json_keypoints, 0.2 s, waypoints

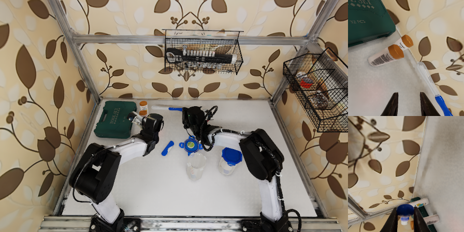R 508 18 156, 90 29 -33, -34 -3 -94, 21. L 446 188 161, 88 15 -44, 45 -51 73, 32. Camera -134 67 885, 64 1 -77, 1 -100 0
{"right": {"points": [400.7, -17.3, 196.0, 515.3, 18.5, 175.5, 501.3, 17.2, 136.7]}, "left": {"points": [339.7, 169.2, 213.5, 457.6, 174.5, 179.5, 434.2, 200.9, 141.8]}}

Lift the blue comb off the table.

{"right": {"points": [424.8, -28.0, 180.6, 525.5, 13.5, 127.8, 508.4, 11.2, 102.5]}, "left": {"points": [335.6, 179.0, 224.8, 442.4, 176.7, 164.3, 416.4, 214.1, 139.3]}}
